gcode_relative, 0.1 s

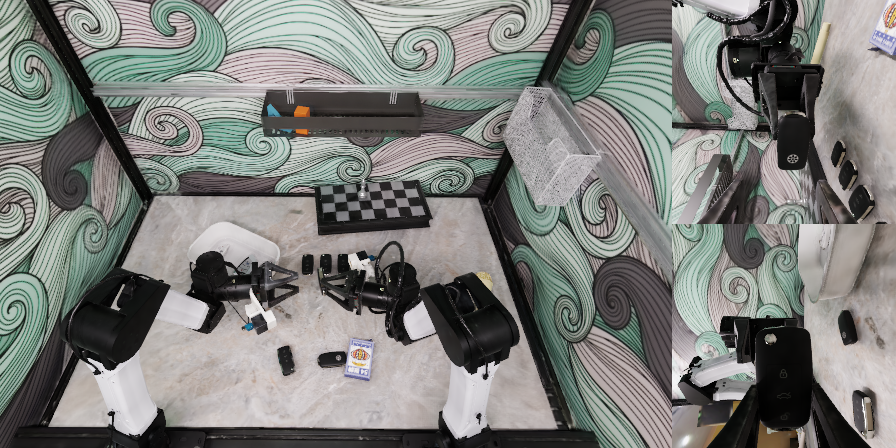R 317 -41 139, 24 97 -6, -2 -6 -100, 33. L 317 36 154, 13 -99 -4, -5 4 -100, 50. Camera -127 -63 887, 65 0 -76, 1 -100 0

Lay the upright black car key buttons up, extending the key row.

T1 G91 G1 X7.1 Y-8.5 Z-2.6 A-4.1 B-1.0 C-1.3 S0.0
T2 G91 G1 X-1.3 Y5.8 Z-3.9 A3.2 B2.9 C2.5 S50.4
